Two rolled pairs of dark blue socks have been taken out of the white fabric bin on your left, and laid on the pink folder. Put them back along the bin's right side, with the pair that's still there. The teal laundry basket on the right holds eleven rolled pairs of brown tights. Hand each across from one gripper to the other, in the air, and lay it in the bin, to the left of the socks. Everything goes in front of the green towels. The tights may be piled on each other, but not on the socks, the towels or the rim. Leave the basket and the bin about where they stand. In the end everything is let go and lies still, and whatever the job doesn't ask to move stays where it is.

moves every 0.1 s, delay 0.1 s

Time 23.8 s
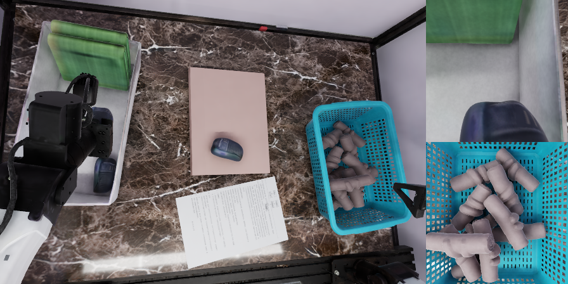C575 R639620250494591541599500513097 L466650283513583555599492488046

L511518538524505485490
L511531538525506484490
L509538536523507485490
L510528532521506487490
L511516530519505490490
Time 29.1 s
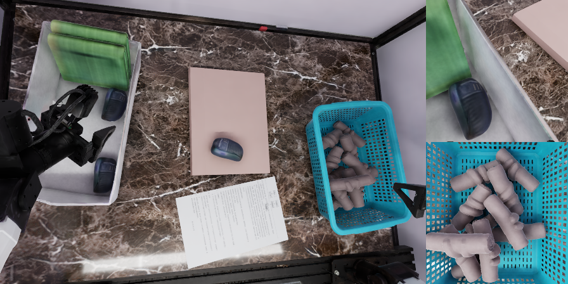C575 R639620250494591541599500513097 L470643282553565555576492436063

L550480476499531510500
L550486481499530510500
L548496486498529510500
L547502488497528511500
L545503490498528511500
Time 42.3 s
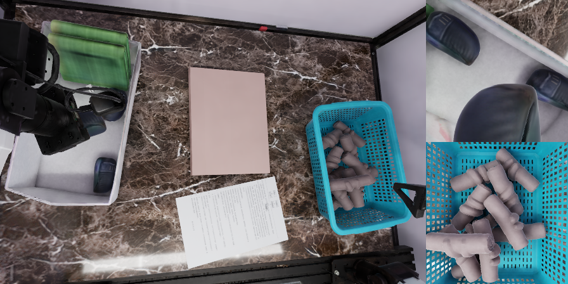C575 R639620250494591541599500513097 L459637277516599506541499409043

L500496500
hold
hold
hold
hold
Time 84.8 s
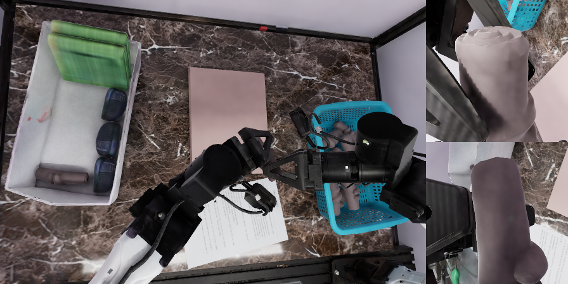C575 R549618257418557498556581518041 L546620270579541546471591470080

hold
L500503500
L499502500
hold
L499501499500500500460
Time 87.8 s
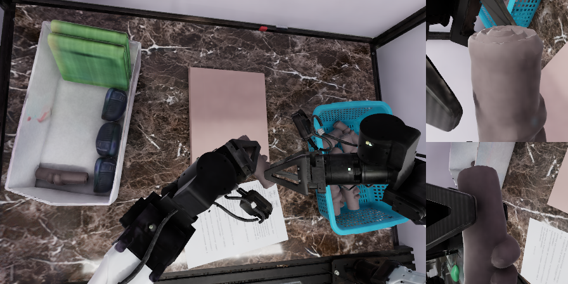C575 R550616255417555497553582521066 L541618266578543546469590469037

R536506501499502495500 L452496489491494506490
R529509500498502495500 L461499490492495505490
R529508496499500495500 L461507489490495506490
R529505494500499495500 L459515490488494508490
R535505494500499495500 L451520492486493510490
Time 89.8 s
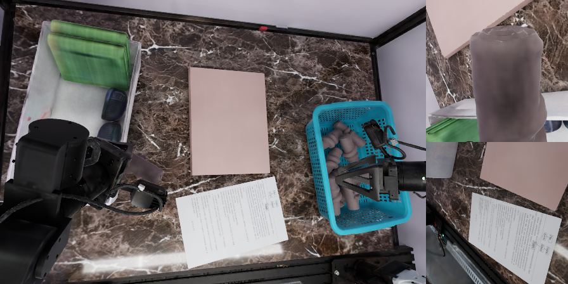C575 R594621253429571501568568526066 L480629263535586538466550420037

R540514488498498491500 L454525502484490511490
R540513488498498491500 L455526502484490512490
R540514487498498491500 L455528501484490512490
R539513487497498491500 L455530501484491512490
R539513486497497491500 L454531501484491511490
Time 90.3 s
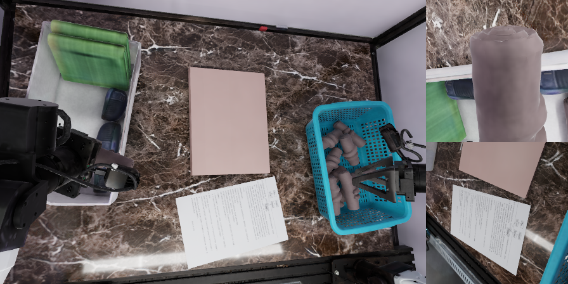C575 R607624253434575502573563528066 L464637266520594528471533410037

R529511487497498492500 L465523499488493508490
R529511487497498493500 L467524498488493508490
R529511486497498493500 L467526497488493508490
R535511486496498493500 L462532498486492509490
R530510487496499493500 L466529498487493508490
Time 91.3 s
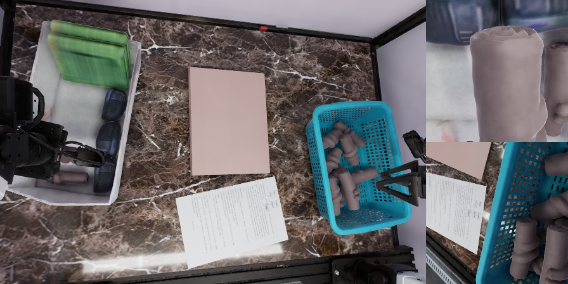C575 R628628251443582504579553532066 L442656268499600508484508402037

R527511485494498495500 L482543494492496504490
R529511485494498495500 L484545493493496504490
R528511486494499496500 L485544493493496503490
R519510487493498497500 L488532494494497503490
R517510487492498497500 L490521494496497502490
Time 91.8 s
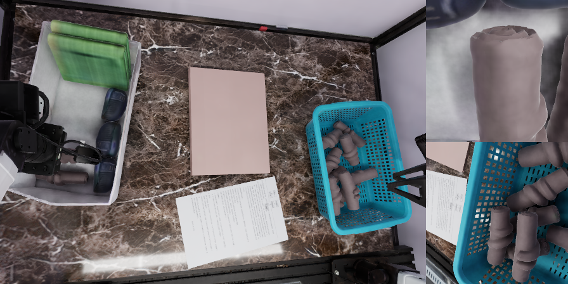C575 R636629250447585506581548534066 L438669268496600504486503401037

R517510487492498498500 L492513492496498501490
R518510488492499498500 L493511489495498501490
R518509489492500498500 L493510487495498500490
R515507489493500498500 L494509486495498500490
R513507489493499499500 L494509486495498500490
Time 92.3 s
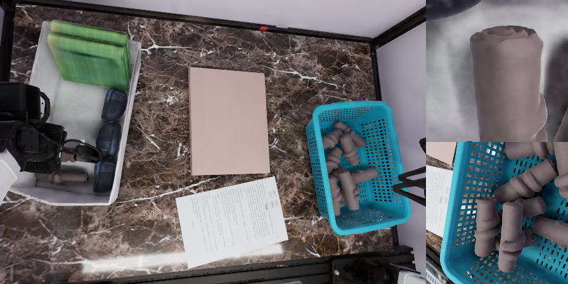C575 R641631249449586505581546535066 L438670268495600505487504401037

R513506489493500499500 L495507487495498500490
R513506489492500499500 L495505488495498500490
R511506489492500499500 L495505488495498500490
R508505490492500500500 L495505488495498500490
R506504491493500500500 L495505488495498500490
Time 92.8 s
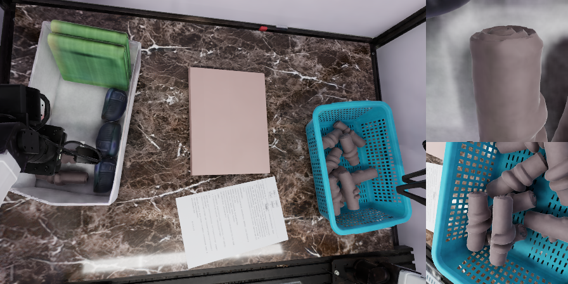C575 R644631249450587505582545536066 L438671267495600504487503401037

R504504491493500500500 L495505488495498500490
R504503492493501500500 L495505488495498500490
R504504492492501500500 L496505489496499500490
R504503493493501500500 L498504491497499500490
R503501495496501500500 L499502493
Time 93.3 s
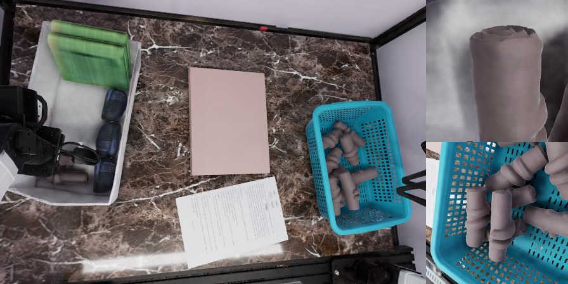C575 R645633247450587500582547533066 L436672266495600502488502401037

R501498498 L500500496
R500497500 L500500497
R500497501 L500500497
R500497501 L500500497
R500498501 L500500497
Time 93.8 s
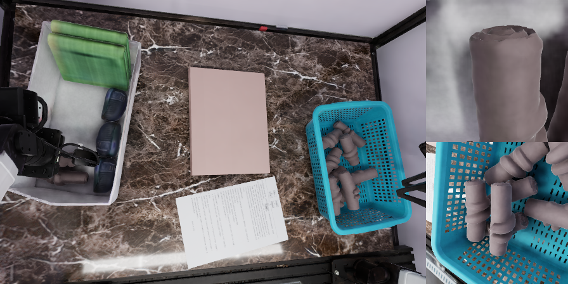C575 R646633246450587499582548532066 L436672265495600502488501401037

L500500498
hold
hold
hold
hold
hold
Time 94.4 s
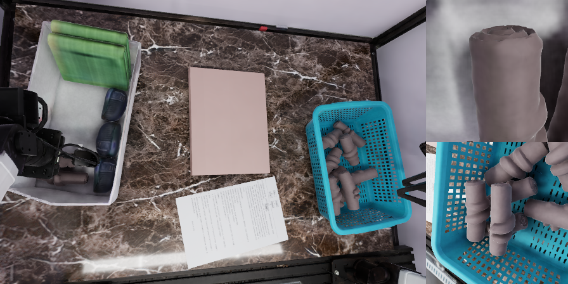C575 R646633246450587499582547532066 L436672265495600501488501401037

hold
hold
hold
hold
R496507501498499500510 L500500499499500500514
R492513502497499500510 L500500499499500500511
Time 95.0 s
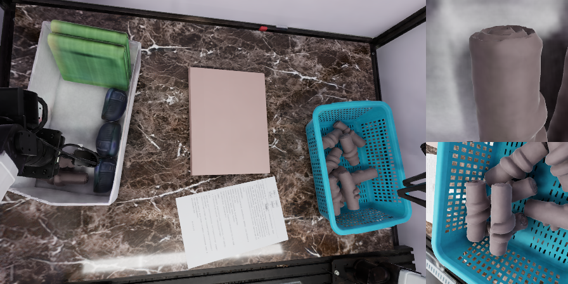C575 R646632246450587500582547533069 L436672265495600501488501401037

R487521503495498499507 L500500500500500500511
R483529502492498499500 L500500503
R479536502488497498500 L503485508
R480541503485497498500 L505471512502500498500
R486535502487499498500 L505470512503500498500
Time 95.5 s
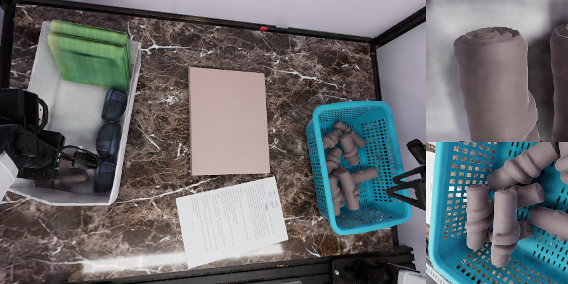C575 R640638248452587494581547535076 L436671263495600498488497401048

R488533500488500498500 L508462519505500496500
R489530499489500497500 L513461519504501493500
R487531499488499497500 L517454522504501491500
R489528497489499497500 L515463520504501491500
R490529496489499497500 L518468517502501490500
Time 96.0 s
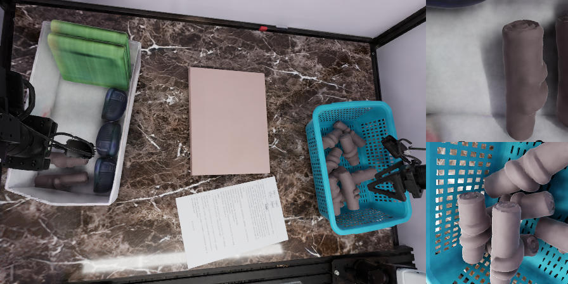C575 R636646250454587485581549532076 L437655271498600505488505401048

R490529495490499497500 L520472515500501489500
R488531495490499498500 L522468521501501488500
R489530494490499498500 L519475519502501489500
R491527494492500498500 L519480515500501489500
R493524494494501498500 L519485512499501490500
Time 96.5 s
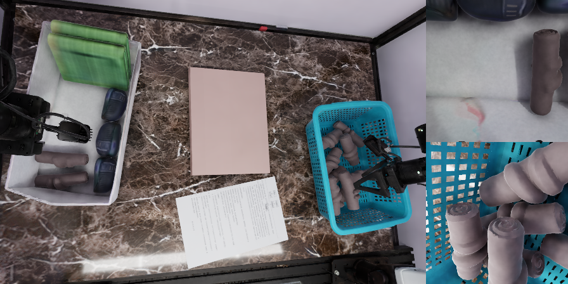C575 R632653250455587480581549531076 L441644276506600508488508401048

R493523493494501499500 L518486515499501491500
R493522493494500499500 L517487514500501492500
R493520493494500499500 L516490512500501493500
R493518493494500499500 L516492510500500494500
R494518492494500499500 L515493510500500494500
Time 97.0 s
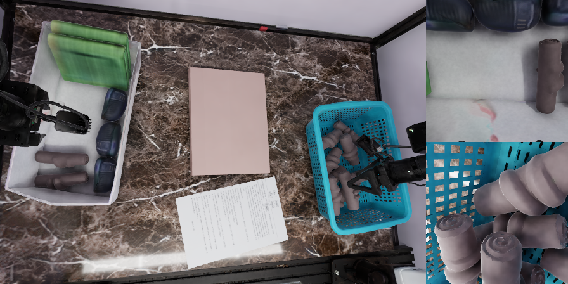C575 R631656251456587480582548531076 L443638280511599508489509401048

R494517491494500499500 L515494511500500494500
R495518491494500499500 L515494512501501494500
R494517491494500499500 L515495512501501494500
R495516491494500499500 L514497510501501495500
R496514491493500499500 L513499509501500495500
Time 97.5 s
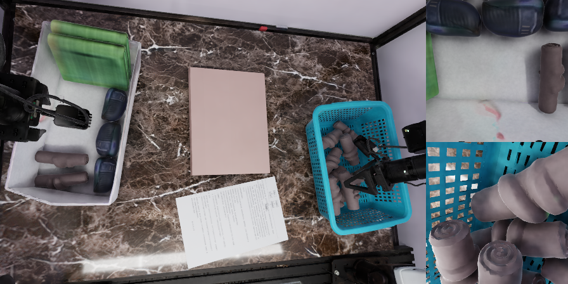C575 R630658251456588481582548531076 L444635281513599508489509401048

R496513490493500500500 L512501508501500495500
R496512490493500500500 L511502509501500496500
R496512490494500500500 L511502509501500496500
R497510491494500499500 L510502509501500496500
R498506494496500500500 L509502508501500496500
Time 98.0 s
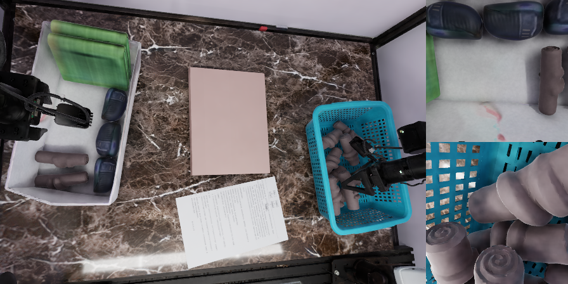C575 R630661249456587477582549529076 L445635282515599507489509401048

R499502498 L506501506
L503499504
L501498503
L500499502
hold
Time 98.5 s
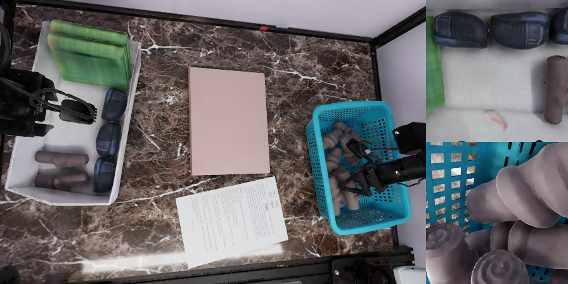C575 R629662249456587475582550528076 L447636283518598508489510401048

hold
R501499500500500500460 L509499497499500498532
R501499500500500500460 L518497495498500496532
R501499500500500500460 L531496491496499492522
R501500500500500500460 L539494488495498489500
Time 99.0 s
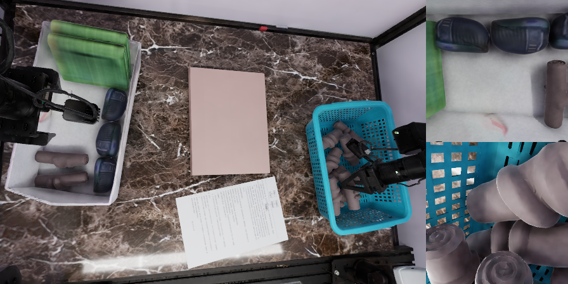C575 R629662249456586475582550528039 L451635283520598507489509401079

R501500500500500500462 L544492485494496486500
R501500500500500500463 L545491483492495484500
R498485501502500501463 L544491482492494483500
R495470503504500502490 L543491480491495482500
R494470503504500502490 L530492483493496486500
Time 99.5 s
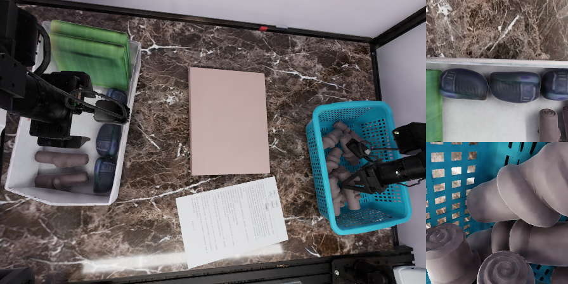C575 R629661248456586474582550528038 L467634280536593502494504400080

R487459508509500505490 L525490485494496487500
R479454509512500508490 L523489486495496488500
R471448510514500511490 L525489485494496488500
R475457509512500510490 L520490486496497490500
R471458510513501511490 L522487487497498489500
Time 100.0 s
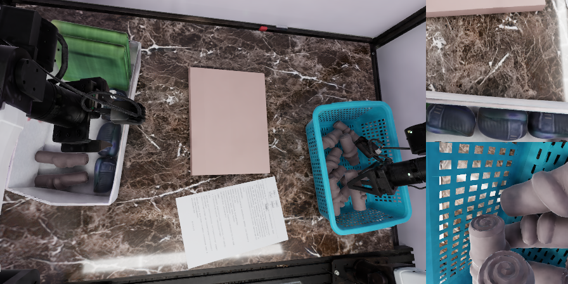C575 R624649250452586482579551534038 L476634278548588496498497400080

R467460511514501513490 L523487487497497488500
R464460512516501514490 L524485488498497488500
R459457516520501516490 L528484487497497486500
R456456518522501517490 L530482488498497485500
R461463517519501516490 L526483490498497486500
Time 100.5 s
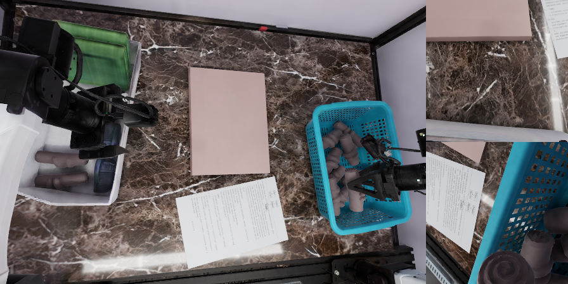C575 R614639250443582493573554541038 L484633274558581492500490401080

R458467516519501517490 L528483490498496485500
R457470516519501519490 L530482490498496484500
R462473514517501517490 L526483491499496486500
R458469517520500519490 L528481491499497485500
R455466519522500520490 L530481491499496484500
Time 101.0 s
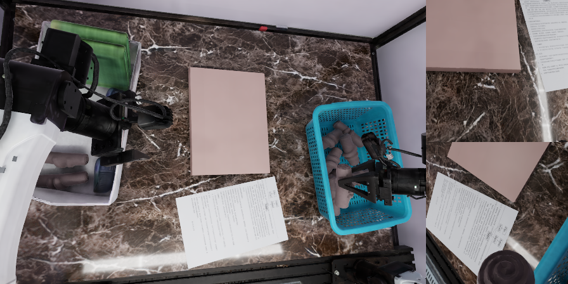C575 R602633253432573506566557550038 L494632272569572490502484401080

R461470517520500517490 L525482492499497485500
R457467518521500519490 L528482491498497484500
R455464520523500520490 L530480493499496483500
R461468518521500518490 L525482493499496485500
R457465518523499520490 L528480492499497484500
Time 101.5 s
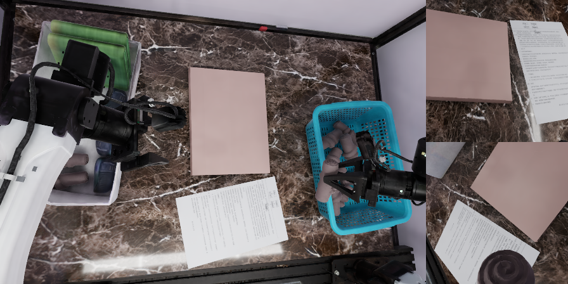C575 R588631255422561516557558559038 L504631269578561488504476403080

R456462520525500521490 L530477493500496483500
R461463518523500519490 L526479494500497485500
R457460518524500520490 L528479492500497484500
R456458522525501520490 L531477494500497483500
R460464521523501518490 L527479494500497484500
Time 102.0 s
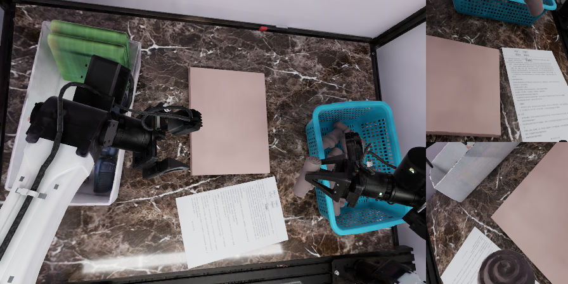C575 R574626257413543523546556569038 L513630266586550489505471405080

R457467520522501518490 L530477494500497484500
R457466521522502519490 L531475495501497483500
R455463520523502519490 L531476494501497484500
R467465515519502516490 L523476496502498487500
R473463514518503515490 L519475499504498488500
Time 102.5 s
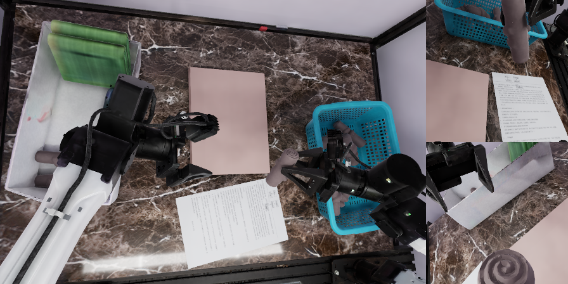C575 R559625260408529526538551577038 L525629263592538490504464407080

R478458514517503515490 L515477500504498489500
R476459513516503514490 L513480497504498490500
R476462512514502513490 L513480495504499491500
R479459511514502513490 L511480495505500492500
R482455512515502513490 L508480496505500492500
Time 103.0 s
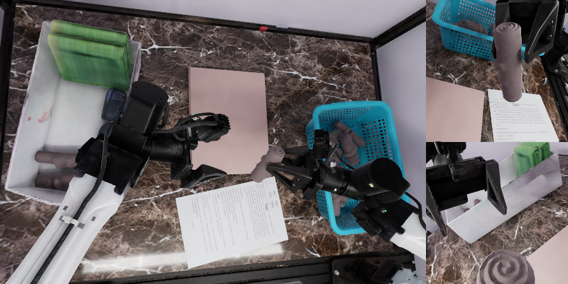C575 R552625262407522529536548580038 L530627263595532492505462408080

R484454511514502512490 L506481496505500493500
R484456510514501512490 L505483495505500494500
R485458509513501512490 L505483495505500494500
R485460508512501511490 L506483495505500494500
R488462507511502511490 L503484495506500495500
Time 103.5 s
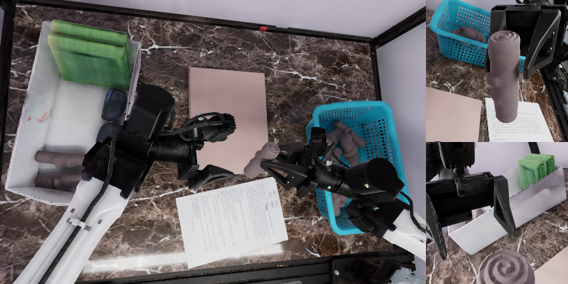C575 R549623263406517529534546582038 L533626263596528492504460408080

R490461507511502510490 L501484496506500495500
R493461506511502510490 L499485497506500496500
R494463506510501509490 L498486497506500496500
R494463506510501509490 L498486497506500497500
R494464506510501509490 L498486496506500497500
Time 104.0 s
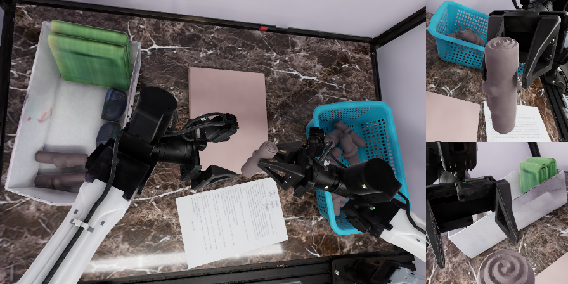C575 R547621264406515530534545583038 L534625263596527492504461408080

R495466505509501509490 L498487497506500497500
R497476503507501507490 L499491498504500498500
R498487501504501504490 L500498500
R499494501502500502490 L500503501
R500498501 L500505500
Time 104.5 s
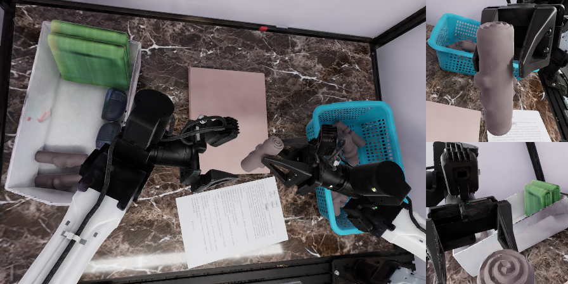C575 R546613265405505532531541586038 L534621262597524494503466406080

L500505500
L500504500
R501503500 L500503501
R501503500 L500503501
R501502500 L500503501
R501502500 L500503501
R501502500 L500503501
R500502500 L500503501
R500502500 L500503501
R500502500 L500503501
L500503501
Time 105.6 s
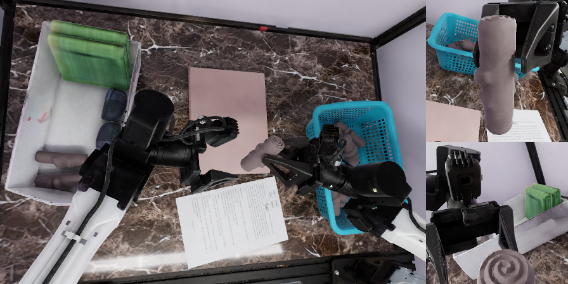C575 R546612265405505532531541586038 L534621262597525494503466406080

R500502499
hold
hold
hold
hold
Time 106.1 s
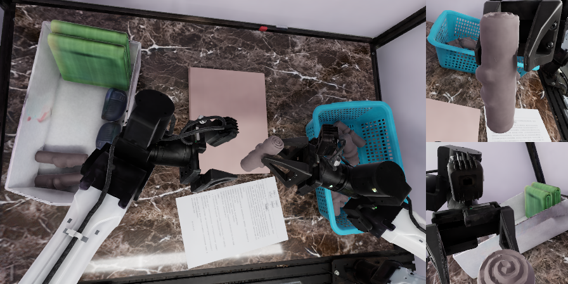C575 R546613265405506532531541586038 L534622262597525493503464407080

hold
L508500500501500499500
L515501499501499498500
L524502498501499497500
L528503498501498496500
L524504500501496497500
L520506504501495498500
L516504506502495498500
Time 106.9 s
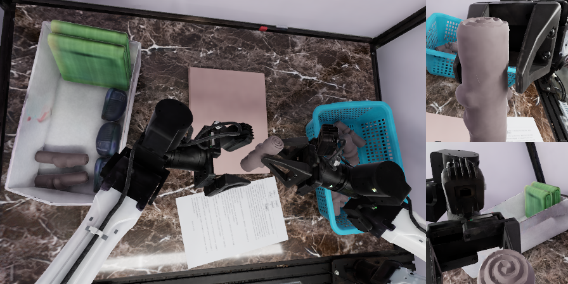C575 R546613265405506532531541586038 L542623259597522490499463407080

L514503507502495499500
L513503505502495499500
L513502505502495499500
L512501505503496499500
L512501505503496499500
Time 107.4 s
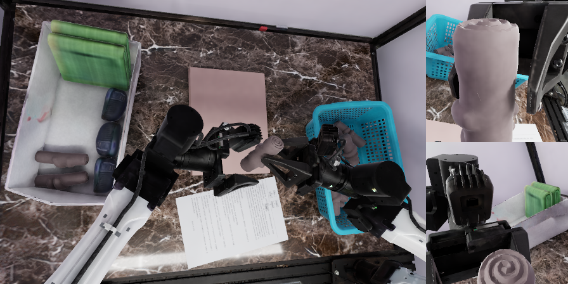C575 R546613265405506532531541586038 L546624259597521491500462407080

L510501506503496499500
L508499506503496499500
L506497506503496499500
L505496506503496499500
L504496506503496499500
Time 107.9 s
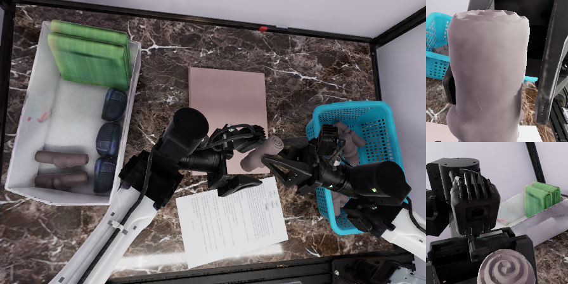C575 R546613265405506532531541586038 L548626259597521492500461408080

L504496506504496499500
L504496506504496499500
L503496505503497499500
L502497504502498499500
L501498502
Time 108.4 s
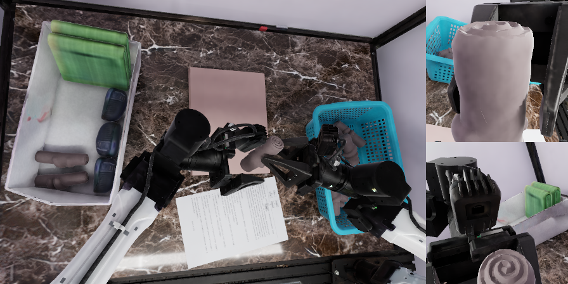C575 R546613265405506532531541586038 L549625260598521495503464407080

hold
hold
hold
hold
hold
L500501499500501500460
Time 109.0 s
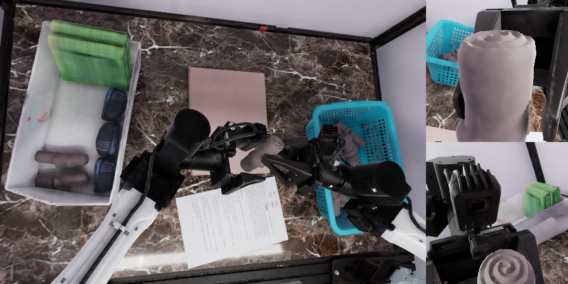C575 R546613265405506532531541586038 L549624261598520496503465407080

L500501499500501500460
L500501499500501500460
L499502502501499501460
L498502502501499501460
L498502503501499501460
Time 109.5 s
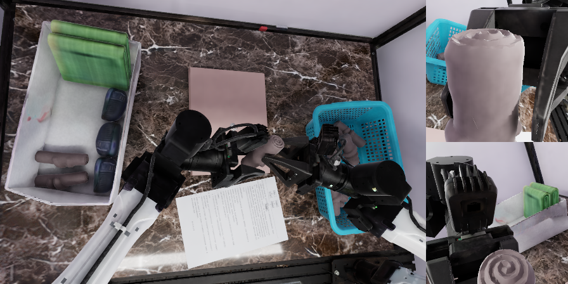C575 R546613266406506532532540586038 L549624260598520494502463407045

L498502503501499501460
L499502502
L499502501
hold
hold
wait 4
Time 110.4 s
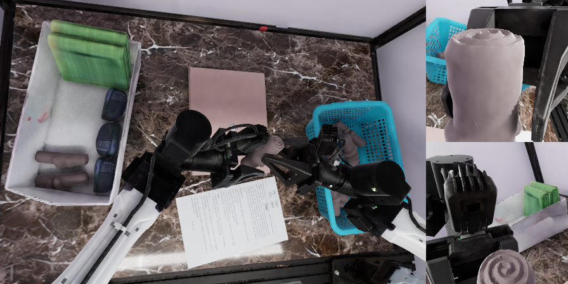C575 R546613265406506532532540586038 L549625260598520494502463407045

hold
R500498500
R500498500500500501530
R500498500500500501530
R500497500500500501528
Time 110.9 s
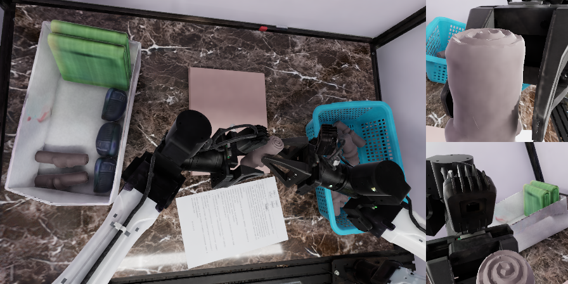C575 R546613265405505532531543585065 L549625260598522496503466406044

R500500501503501499500 L500497499
R500501502504501498500 L501496498497501499490
R500501502504501498500 L501497498497501499490
R500501502504501498500 L501496498497501499490
R500501501503501498500 L500497498497501499490
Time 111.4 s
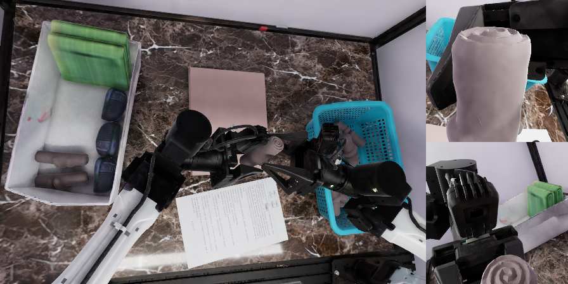C575 R546612265405505531530543585066 L549625260598522496504466406044

L500497499
R510503499 L486498500500502500490
R520504497500501498500 L471499502501502502490
R521504497 L471499503501502502490
R527504496498501496500 L463500503503502506490
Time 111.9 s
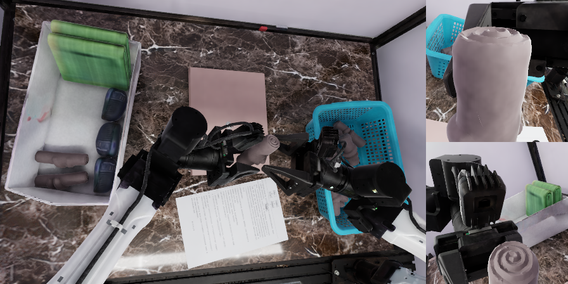C575 R548614264405506531531540586066 L544627263597523496505462407044

R531504499498501495500 L460498498505505508490
R535511497496501492500 L454497497507507511490
R528513497495501493500 L464491495508507508490
R528516496494500491500 L462493495508507509490
R529520495493500490500 L460499491506508511490
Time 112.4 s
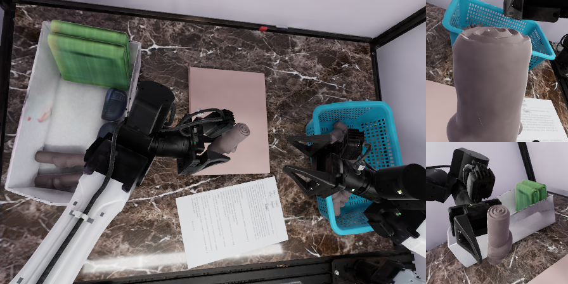C575 R558612264407509534535538586066 L530629267594534496509466406044

R536523496492501488500 L455500492506509514490
R530520496493501490500 L463500492505508511490
R530521495493501489500 L460510493503507514490
R532524494492500487500 L459521492501507517490
R537527494491501486500 L455523496501507520490
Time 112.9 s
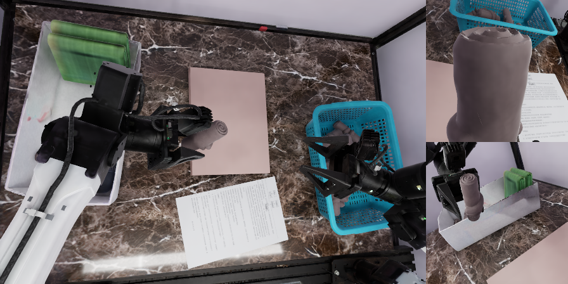C575 R569614264409520537542535584066 L517626268589546493506475403044

R541526494490501485500 L450521498502507521490
R541525492490501484500 L447519497503508522490
R536524492490500485500 L452518493502508521490
R536521493490500485500 L452519492501509522490
R536516494492500485500 L451520492501509522490
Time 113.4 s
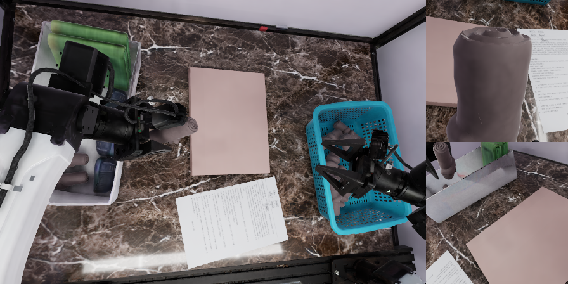C575 R583622265416539539552533579066 L500631271576565494507483402044

R534511494493500487500 L454518494501508521490
R535510492493501487500 L452519495501508521490
R535511492492501487500 L451519495501508522490
R533510493493501487500 L455518495500508521490
R535511494493502487500 L452519495500508521490
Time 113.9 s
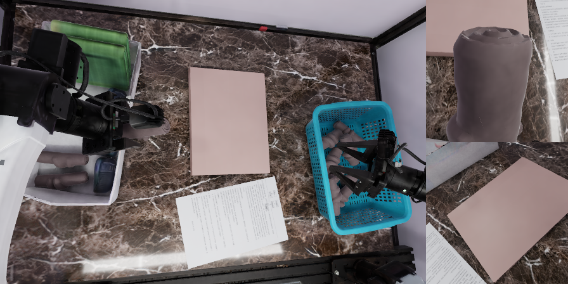C575 R596626265425554538558527576066 L484636274559580495504491401044

R537513494492502486500 L451520495500508522490
R535513494492503486500 L453519495500508520490
R537513495492503486500 L452521497500508521490
R536515495492503486500 L451522498501508521490
R537516495491503486500 L452523498501508521490
